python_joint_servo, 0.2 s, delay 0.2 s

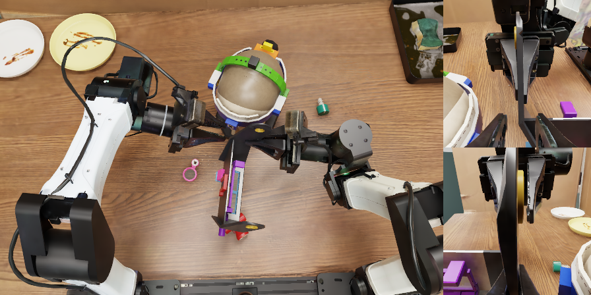R joints 14 96 28 71 -67 5, 286 -15 202, 14 99 4, 99 -14 -3, 5. L joints -7 101 78 -67 73 89, 297 48 231, -13 -95 -28, -99 13 0, 23. Camera 36 34 888, 33 1 -94, -3 -100 -3
right.servo_j([0.249, 1.669, 0.486, 1.239, -1.171, 0.092])
right.gripper.move(0.005)
left.servo_j([-0.125, 1.755, 1.366, -1.169, 1.281, 1.551])
left.gripper.move(0.023)

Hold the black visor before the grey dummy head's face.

right.servo_j([0.249, 1.665, 0.487, 1.241, -1.176, 0.091])
right.gripper.move(0.000)
left.gripper.move(0.022)
